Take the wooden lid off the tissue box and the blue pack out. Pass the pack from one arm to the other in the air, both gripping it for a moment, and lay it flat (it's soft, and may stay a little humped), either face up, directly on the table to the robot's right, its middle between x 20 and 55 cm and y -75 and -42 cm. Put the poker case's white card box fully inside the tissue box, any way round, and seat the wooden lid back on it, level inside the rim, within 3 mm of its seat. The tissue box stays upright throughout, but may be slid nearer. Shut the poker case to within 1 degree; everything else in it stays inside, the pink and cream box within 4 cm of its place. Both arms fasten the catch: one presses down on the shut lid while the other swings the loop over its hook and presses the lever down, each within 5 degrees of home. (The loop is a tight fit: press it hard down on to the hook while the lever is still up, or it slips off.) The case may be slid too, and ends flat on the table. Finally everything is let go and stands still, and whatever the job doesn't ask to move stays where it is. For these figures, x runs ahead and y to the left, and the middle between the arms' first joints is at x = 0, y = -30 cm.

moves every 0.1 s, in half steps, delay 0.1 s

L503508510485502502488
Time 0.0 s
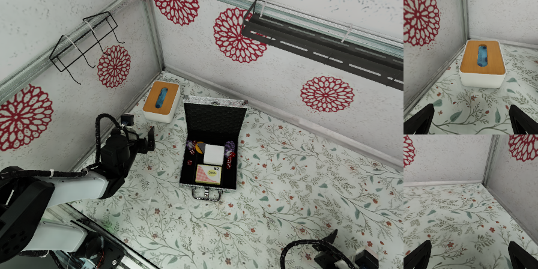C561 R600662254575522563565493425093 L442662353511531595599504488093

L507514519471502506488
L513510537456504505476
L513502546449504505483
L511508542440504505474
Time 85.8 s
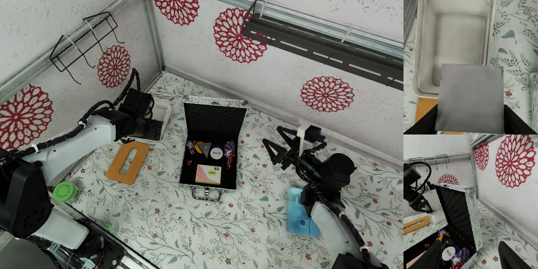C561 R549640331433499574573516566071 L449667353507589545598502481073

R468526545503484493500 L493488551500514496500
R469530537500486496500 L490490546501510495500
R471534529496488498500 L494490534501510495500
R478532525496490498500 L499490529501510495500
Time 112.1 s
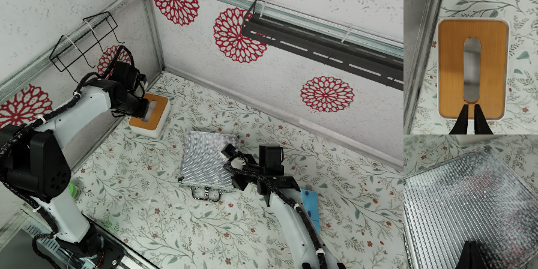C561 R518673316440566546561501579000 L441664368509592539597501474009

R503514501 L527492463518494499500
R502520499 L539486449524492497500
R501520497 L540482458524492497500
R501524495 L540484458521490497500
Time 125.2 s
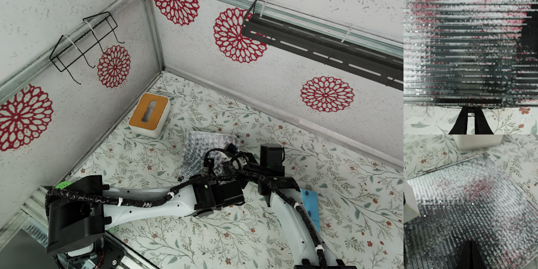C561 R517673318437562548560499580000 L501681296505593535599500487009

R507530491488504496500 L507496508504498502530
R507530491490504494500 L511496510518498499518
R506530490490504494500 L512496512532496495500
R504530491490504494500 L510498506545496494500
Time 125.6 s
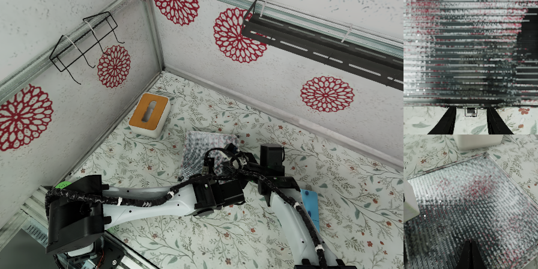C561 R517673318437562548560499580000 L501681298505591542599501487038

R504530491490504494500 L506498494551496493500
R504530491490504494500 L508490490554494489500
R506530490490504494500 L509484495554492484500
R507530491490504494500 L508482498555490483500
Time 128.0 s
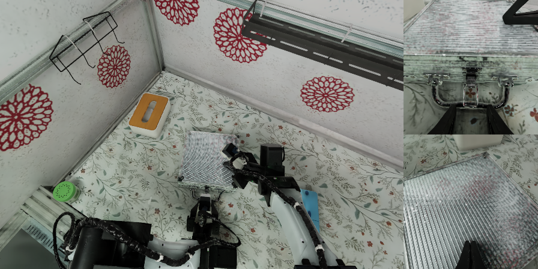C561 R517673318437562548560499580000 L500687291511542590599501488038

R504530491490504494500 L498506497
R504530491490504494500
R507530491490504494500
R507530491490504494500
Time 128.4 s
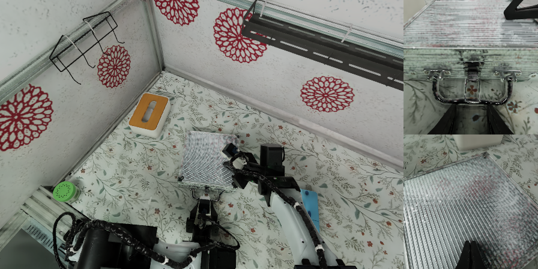C561 R517673318437562548560499580000 L500687290511540591599501488038

R504530491490504494500
R504530491490504494500
R504530491490504494500
R507530491490504494500
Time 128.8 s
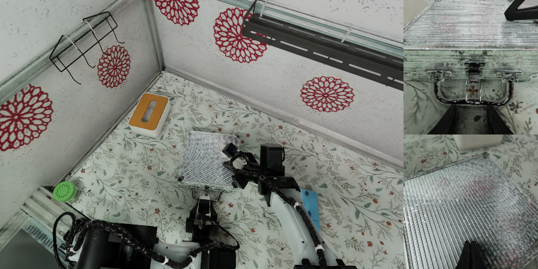C561 R517673318437562548560499580000 L499687290510540591599501488038

R507530491490504494500
R504530491490504494500
R504530491490504494500
R504530491490504494500
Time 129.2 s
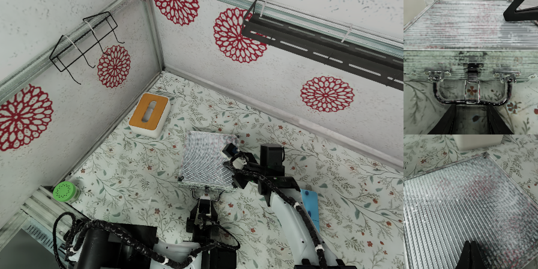C561 R517673318437562548560499580000 L500687290511540591599501488038

R507530491490504494500
R507530491490504494500 L500502500498500501471
R506530490490504494500 L502504499500502500471
R504530491490504494500 L502504503500502500484
R504530491490504494500 L501504506
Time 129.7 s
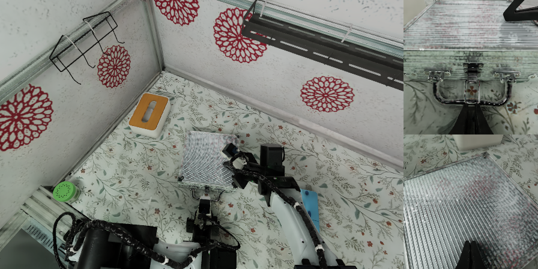C561 R517673318437562548560499580000 L500687290511540591599501488008

R504530491490504494500 L499504510
R506530490490504494500 L497504514
R506530490490504494500 L494504510
R504530491490504494500 L494504510
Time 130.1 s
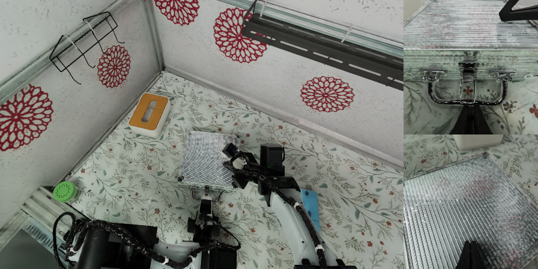C561 R517673318437562548560499580000 L501687290513540591599500486008

R504530491490504494500 L494494513
R504530491490504494500 L492486514
R507530491490504494500 L492478514494498501500
R507530491490504494500 L493470511489498502500
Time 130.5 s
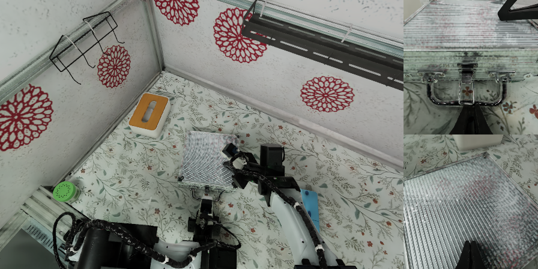C561 R517673318437562548560499580000 L501687291512540591599502486008

R504530491490504494500 L493464511480498502500
R504530491490504494500 L496464509475498501500
R504530491490504494500 L499466510468498501500
R507530491490504494500 L502470508466500502500
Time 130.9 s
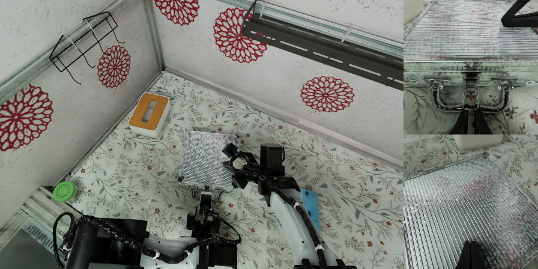C561 R517673318437562548560499580000 L501683292510548587599502487008

R507530491490504494500 L502474508463500504500
R504530491490504494500 L502476508463502504500
R504530491490504494500 L502480511463502504500
R504530491490504494500 L502480511464502503500
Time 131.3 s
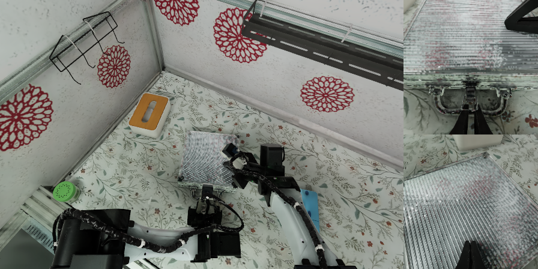C561 R517673318437562548560499580000 L501681295508561579599503488008

R507530491490504494500 L503480512463502501500
R507530491490504494500 L504480514465504500500
R504530491490504494500 L504482511473502498500
R504530491487504494500 L503482510484502496500
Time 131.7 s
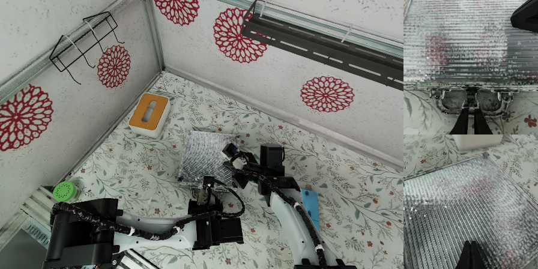C561 R517673319437561548560499580000 L501680296506572569599504487008

R504530488487504494500 L504484507491502496500
R506530490487504494500 L504484507494500494522
R506530490487504494500 L504484507494500494522
R506530490487504494500 L504482507496500493513
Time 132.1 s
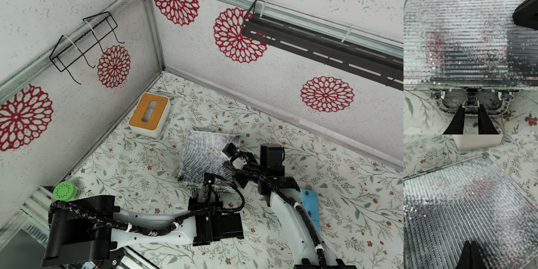C561 R517673319437561548560499580000 L500681296506573568599505487029

R506530490487504494500 L507482503496500493500
R506530490487504494500 L507484500499500494500
R504530488487504494500 L506492499
R506530490487504494500 L501502497491500501500
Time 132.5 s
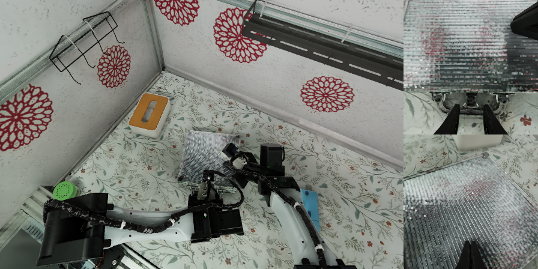C561 R517673319437561548560499580000 L501678297508574567599501487030

R506530490487504494500 L497508495481502504500
R506530490487504494500 L497508495475500505500
R506530490487504494500 L497506495474500504500
R506530490487504494500 L499506494474502504500
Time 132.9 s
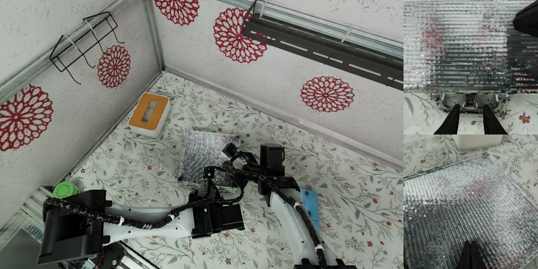C561 R517673319437561548560499580000 L501679297507581558599501487030

R506530490487504494500 L496508493475502505500
R506530490487504494500 L497508495475502505500
R506530490487504494500 L501508497477502504500
R504530488487504494500 L498512501481502504500
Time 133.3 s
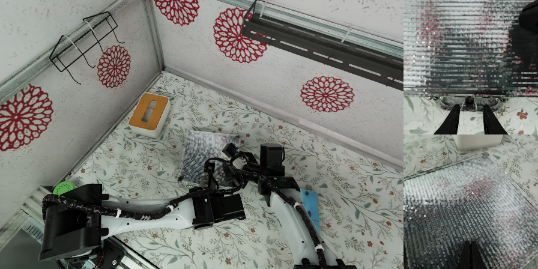C561 R517673319437561548560499580000 L502679297507587549599500487030

R506530490487504494500 L498518504484502505500
R506530490487504494500 L497518502490500506500
R506530490487504494500 L497516499494500506500
R506530490487504494500 L498516497496500505500
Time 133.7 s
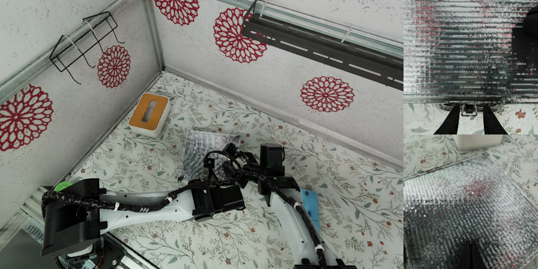C561 R517673319437561548560499580000 L502678298507589545599499487030

R504530488487504494500 L495520496497502507500
R506530490487504494500 L495520496497500507500
R506530490487504494500 L496520498497500507500
R506530490487504494500 L496518498
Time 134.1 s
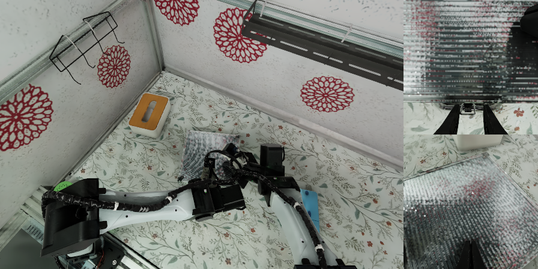C561 R517673319437561548560499580000 L502679298506590544599500487030

R504530488487504494500 L497516499
R504530488487504494500 L498508501
R506530490487504494500
R506530490487504494500
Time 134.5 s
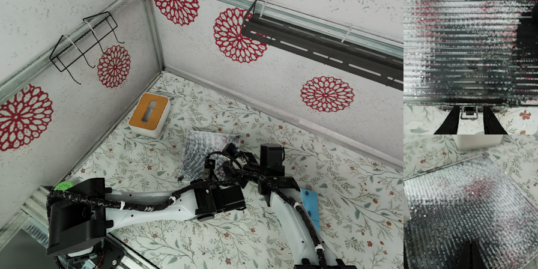C561 R517673319437561548560499580000 L501681298504590543599502487030

R506530490487504494500
R506530490487504494500
R506530490487504494500
R506530490487504494500
R506530490487504494500 L499498494508500498500
R506530490487504494500 L496494489515500498500
R506530490487504494500 L492492484520500498500
R504530488487504494500 L491488482524500497500
R506530490487504494500 L494484485529498494500
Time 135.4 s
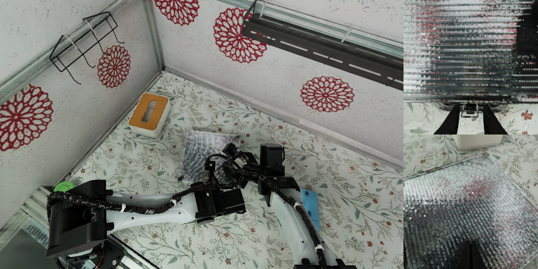C561 R517673319437561548560499580000 L501682295504587548599504485030

R506530490487504494500 L495478491532498490500
R506530490487504494500 L497476495533496489500
R506530490487504494500 L498474497534496487500
R506530490487504494500 L500472500527496486480
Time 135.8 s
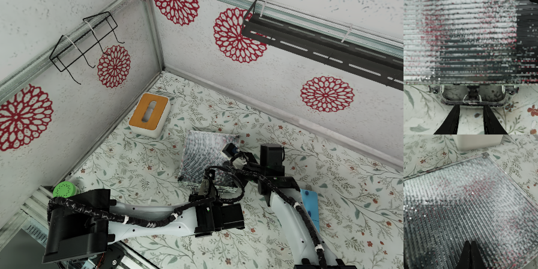C561 R517673319437561548560499580000 L500682294504582557599505485030

R506530490487504494500 L499474503519496489480
R504530488487504494500 L499474505514496489489
R504530488487504494500 L500474504511498491500
R506530490487504494500 L499476503510498489500
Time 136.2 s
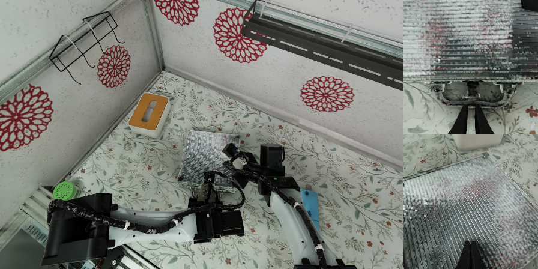C561 R517673319437561548560499580000 L500681294505579561599505486010

R506530490487504494500 L498476501508498490500
R506530490487504494500 L500480500508498493500
R506530490487504494500 L502488499504500495500
R506530490487504494500 L500498507
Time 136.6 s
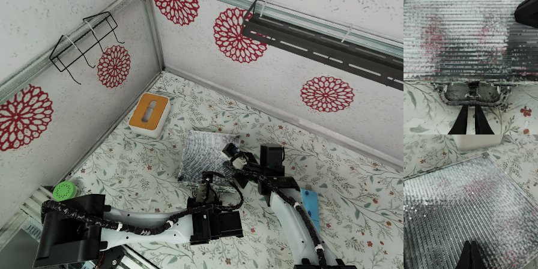C561 R517673319437561548560499580000 L500678294507576564599501487010

R506530490487504494500 L499500514503500501500
R506530490487504494500 L500500519
R506530490487504494500 L502500522505502501500
R506530490487504494500 L501502525
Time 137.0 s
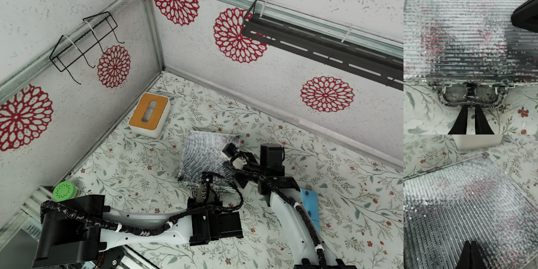C561 R517673319437561548560499580000 L501678295509575565599500487010

R506530490487504494500 L500504528504502502500
R506530490487504494500 L499504522
R506530490487504494500 L498504515
R504530488487504494500 L497504511
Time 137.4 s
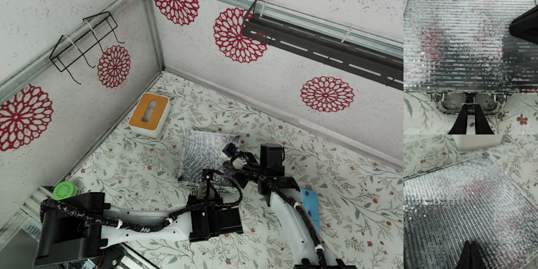C561 R517673319437561548560499580000 L501678297509574567599499487010

R506530490487504494500 L496506509
R506530490487504494500 L493506509
R506530490487504494500 L493506509
R504530488487504494500 L495506508500500504520
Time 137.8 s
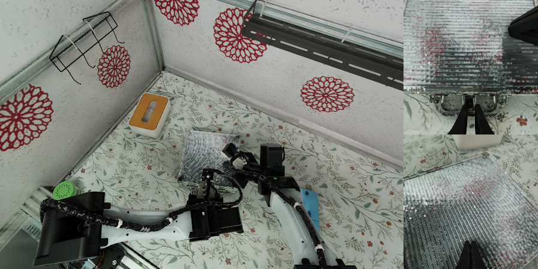C561 R517673319437561548560499580000 L501678298509574567599500487014

R506530490487504494500 L498504504499500503520
R506530490487504494500 L500504500499500503512
R506530490487504494500
R506530490487504494500
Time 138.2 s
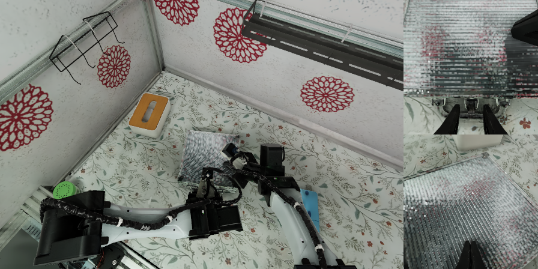C561 R517673319437561548560499580000 L501678298509574567599501487030

R504530488487504494500
R506530490487504494500
R506530490487504494500
R506530490487504494500 L500506496490500503500
R504530488487504494500 L499508494481500504500
R506530490487504494500 L500508493474500504500
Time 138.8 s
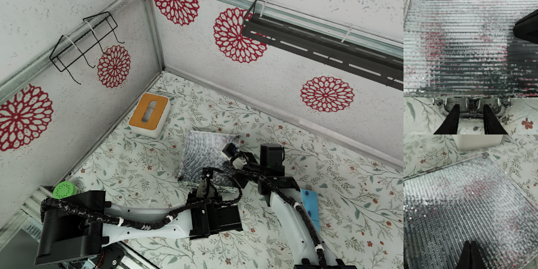C561 R517673319437561548560499580000 L500678298507575565599502487030

R506530490487504494500 L500510488472502503500
R506530490487504494500 L501510486470504504500
R506530490487504494500 L502510485470504504500
R506530490487504494500 L504510488472504503500
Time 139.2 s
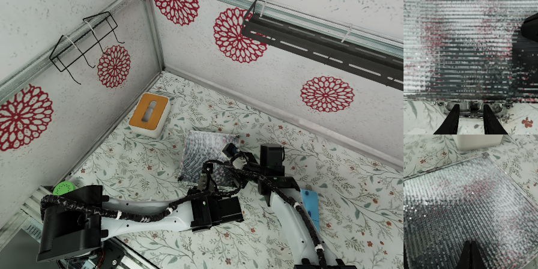C561 R517673319437561548560499580000 L500678299505583556599502488030

R506530490487504494500 L506512490473502502500
R506530490487504494500 L503516493476502503500
R506530490487504494500 L502518496479502503500
R506530490487504494500 L504512495482504501500
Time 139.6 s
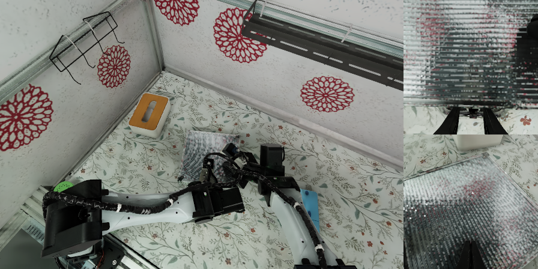C561 R517673319437561548560499580000 L500679300504587549599502488030

R506530490487504494500 L505508492487504501500
R504530488487504494500 L506506490490504499500
R506530490487504494500 L507506491493502500500
R506530490487504494500 L507506491495502499500
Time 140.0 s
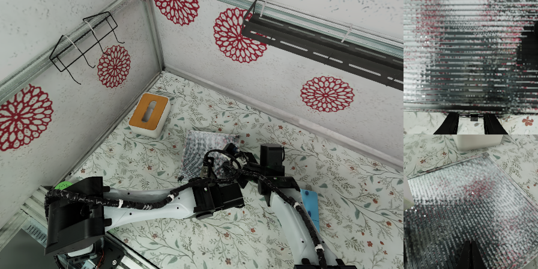C561 R517673319437561548560499580000 L500680300504589546599502487030

R506530490487504494500 L507504491495502499500
R506530490487504494500 L505502492
R506530490487504494500 L504502495
R506530490487504494500 L503500498
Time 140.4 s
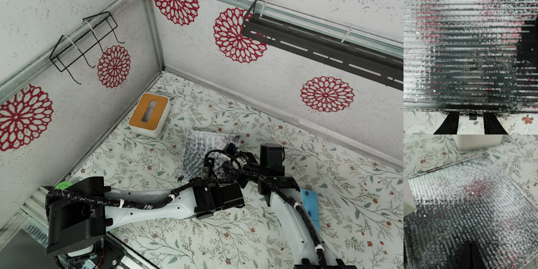C561 R517673319437561548560499580000 L501681299504590544599502487030

R504530488487504494500
R504530488487504494500
R506530490487504494500
R506530490487504494500
R506530490487504494500 L501502502
R506530490487504494500
R506530490487504494500
R506530490487504494500
R506530490487504494500 L501502502500500500477
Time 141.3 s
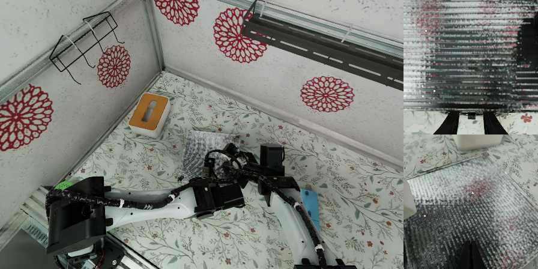C561 R517673319437561548560499580000 L501681299505590544599502486024

R506530490487504494500 L500502500500500500477
R506530490487504494500 L498500501500500500488
R506530490487504494500 L498500501500500500490
R506530490487504494500 L498500501500500500490
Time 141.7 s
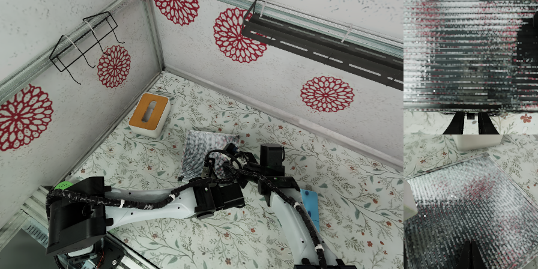C561 R517673319437561548560499580000 L501681299505590544599501486017

R504530488487504494500 L498500501500500500490
R506530490487504494500
R506530490487504494500
R506530490487504494500
R506530490487504494500
R504530488487504494500
R506530490487504494500
R506530490487504494500
R506530490487504494500
R506530490487504494500
R506530490487504494500
R506530490487504494500
R506530490487504494500
R506530490487504494500
R506530490487504494500
R506530490487504494500
R506530490487504494500 L498512501
R504530488487504494500 L498522501
R504530488487504494500 L497536499
R504530488487504494500 L496548498
R504530488487504494500 L496556498501498502490
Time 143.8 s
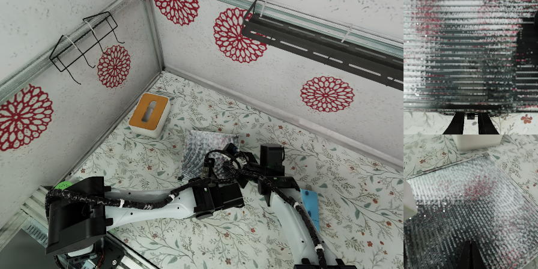C561 R517673319438561548560498580000 L501681299506589545599501486017

R505530485485504495500 L495564496
R505530485486504497500 L494564494
R505530485486504497500 L496562493493498504490
R504530484486502497500 L495560491491498505490
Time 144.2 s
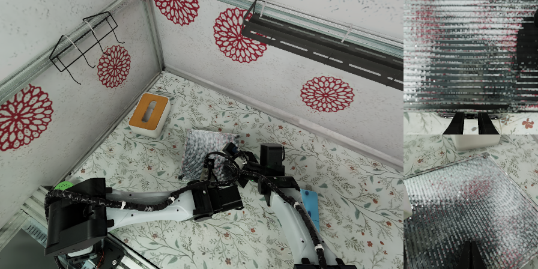C561 R518673319438562549560497580000 L501682300507587548599500486017

R504528484486502497500 L494560490490498506490
R504528484486502497500 L494560490490498506490
R504528484486502497500 L494558490491498505490
R504528484486502497500 L493558488494498506490
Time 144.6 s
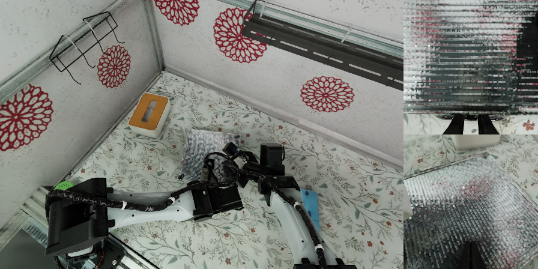C561 R518673320438562549560497580000 L501682300507587549599500486017

R504528484486502497500 L493558488496498505490
R504528484487502498500 L493558488498498504490
R503530482487502498500 L493558488494498506490
R503528482487502498500 L492558486491498505490
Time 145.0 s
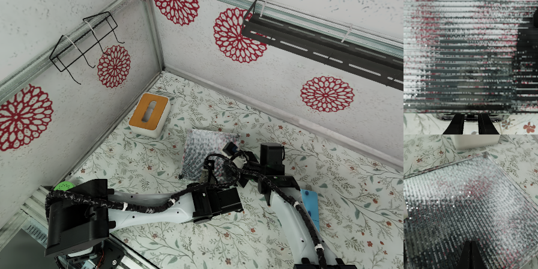C561 R518673320439562549561497579000 L502683300508585552599500485017

R503528482487502498500 L492550486491498505490
R503528482487502498500 L492542486494498506490
R503530482487502498500 L492534486494498506490
R500528481487502498500 L492528486496498505490
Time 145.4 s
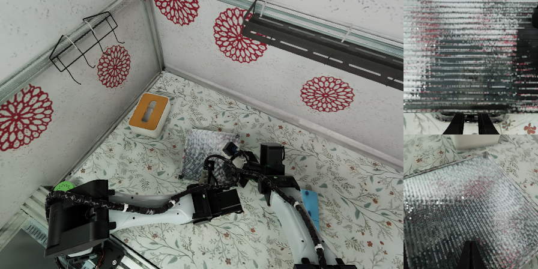C561 R518673320439562549561497579000 L502683301508584553599500485017

R502530480487502498500 L492528486496496505490
R503528482487502498500 L492528486496496505490
R503530482487502498500 L492528486496498505490
R503528482487502498500 L492528486496498505490
R503530482487502498500 L492528486494498506490
R503530482487502498500 L493528488494498506490
R503530482487502498500 L495528487493498504490
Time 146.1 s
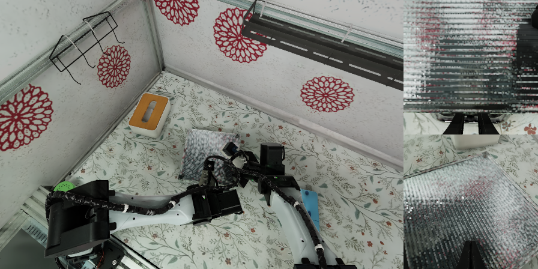C561 R518673320439562549561497579000 L502683301508584554599500486017

R503528482487502498500 L495528487493498504490
R503528482487502498500 L495526487493498504490
R502530480487502498500 L495526487493498504490
R503528482487502498500 L495526487493498504490
R503530482487502498500 L495526487493498504490
R503528482487502498500 L495526487493498504490
R500528481487502498500 L495526487493498504490
R502530480487502498500 L495526487493498504490
R502530485487502498500 L495518491496498505490
R504530488487502498500 L494510494
R505530492487502498500 L496504498499498503490
R505530497487502498500 L497496499
R502530496487502498500
R504530495490502499500 L499498498
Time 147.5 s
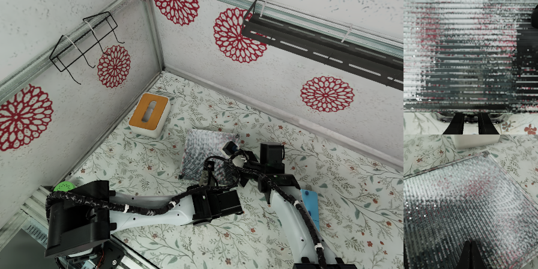C561 R518673320439563547561499580000 L502683301508584554599500486017

R503530493492502498500 L497496499500498504514
R503530493492502498500 L497496499502498503514
R503530493492502498500 L497488490505498504511
R503530493492502498500 L500474481509498499500
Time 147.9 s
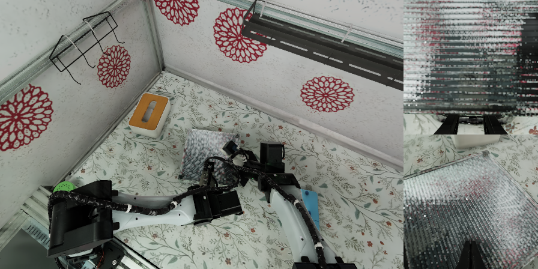C561 R518673320439563547561499580000 L500684300505584554599503486030

R503530493492502498500 L504464479516498495500
R503530493492502498500 L506458475521498492500
R503530493492502498500 L506460483533496489500
R503530493492502498500 L500464488542496489500
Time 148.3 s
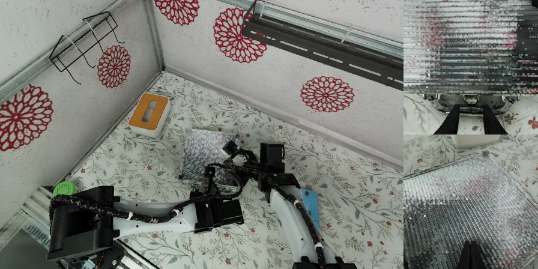C561 R518673320439563547561499580000 L501684296505579560599504486030

R503530493492502498500 L499470491547496486500
R503530493492502498500 L503474493546496484500
R503530493492502498500 L508480498539496484500
R503530493492502498500 L510486501530496487500
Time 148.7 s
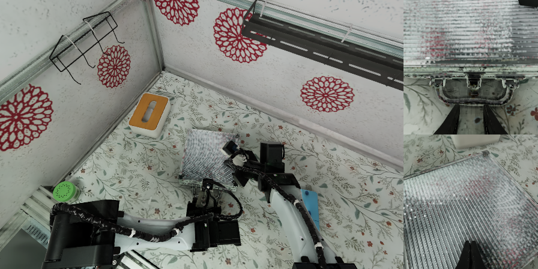C561 R518673320439563547561499580000 L500683293508569572599504486030

R503530493492502498500 L505492501522496489500
R504530495492502498500 L503492501516496492500
R504530495492502498500 L504492502512498493477
R503530493492502498500 L506494506509500495477
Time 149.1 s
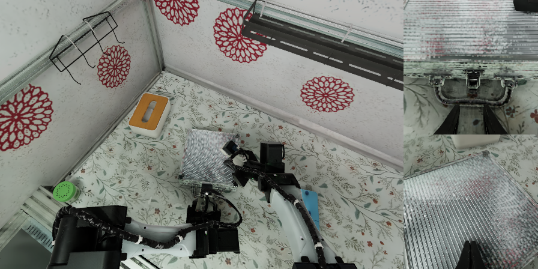C561 R518673320439563547561499580000 L500684293509564577599502487011

R503530493493502497500 L502494508507500496489
R503530493493502497500 L502494511506500499500
R504530495493502497500 L502492508507500500500
R506530494493502497500 L502492508507500500500
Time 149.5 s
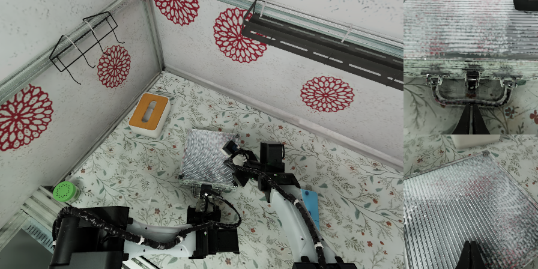C561 R518673320439563547561499580000 L500685293510564577599501487004

R506530494493502497500 L501490506507500500500
R504530495493502497500 L501486506506500499500
R503530493493502497500 L501486506507500500500
R503530493493502497500 L501486506507500500500
